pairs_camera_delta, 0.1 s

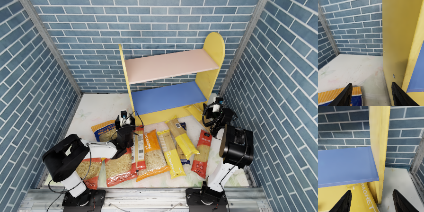R 319 -9 937, -17 -66 73, 99 -10 14, 60. L -202 61 862, -26 -69 68, 96 -14 23, 61. Camera 881, 0 -64 -77

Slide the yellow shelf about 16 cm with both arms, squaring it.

R: position x=+6 y=-38 z=-5 rotation rx=+6.6 ry=-3.6 rz=-4.3 grip=-1 | L: position x=+43 y=-15 z=-13 rotation rx=+5.0 ry=+1.3 rz=-2.8 grip=-1
